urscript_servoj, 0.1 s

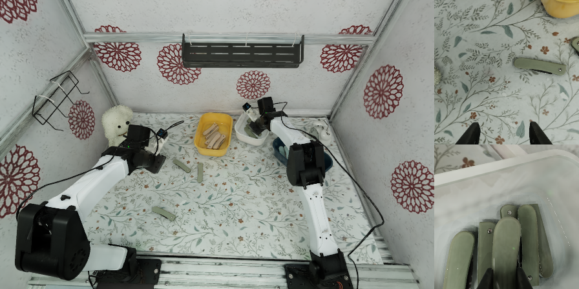R joints 12 151 134 -37 0 -32, 639 -159 49, 63 13 -77, 58 -73 36, 22. L joints -8 81 58 -34 -3 21, 355 260 136, 56 -6 -83, -41 -89 -21, 45. Camera -102 6 792, 63 3 -77, 3 -100 -1
servoj([0.2116, 2.6364, 2.3383, -0.6522, -0.0002, -0.5570]) # right
rq_move(196) # right
servoj([-0.1312, 1.4119, 1.0036, -0.5919, -0.0488, 0.3646]) # left
rq_move(134) # left

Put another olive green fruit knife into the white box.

servoj([0.2132, 2.6294, 2.3257, -0.6522, 0.0072, -0.5550]) # right
rq_move(255) # right
rq_move(132) # left
